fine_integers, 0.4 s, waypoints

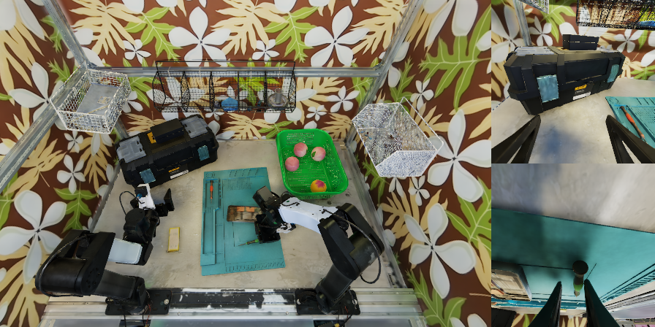R 213 -95 24, -5 29 -96, -97 -25 -3, 27. L 346 297 127, 99 5 -14, 6 -100 6, 92. Camera -124 -43 886, 63 0 -78, 0 -100 0
21342,-9513,2361,-23134,17850,3228,2748,34610,29726,12660,23562,1289,20595,9220

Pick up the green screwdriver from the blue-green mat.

20755,-9908,1684,-23176,18060,3349,2732,34611,29726,12662,23562,1289,20596,9220
